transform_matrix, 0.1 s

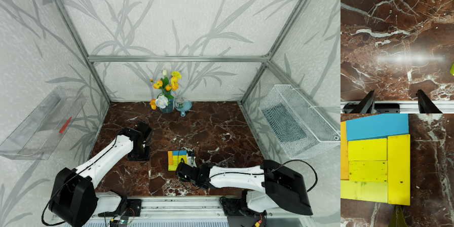R 162 -35 20, 40 17 -90, 1 -98 -18, 0. L 209 213 102, 0 1 -100, 1 -100 -1, 60. Camera -49 58 796, 64 0 -77, 0 -100 0
right matrix: 0.917 0.007 0.399 0.162 -0.067 -0.983 0.171 -0.035 0.394 -0.183 -0.901 0.020; gripper: 0.000
left matrix: 1.000 0.007 -0.001 0.209 0.007 -1.000 0.006 0.213 -0.001 -0.006 -1.000 0.102; gripper: 0.060

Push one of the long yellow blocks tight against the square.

right matrix: 0.916 0.005 0.400 0.154 -0.068 -0.984 0.167 -0.037 0.394 -0.180 -0.901 0.023
left matrix: 1.000 0.008 0.000 0.210 0.008 -1.000 0.005 0.213 0.000 -0.005 -1.000 0.102
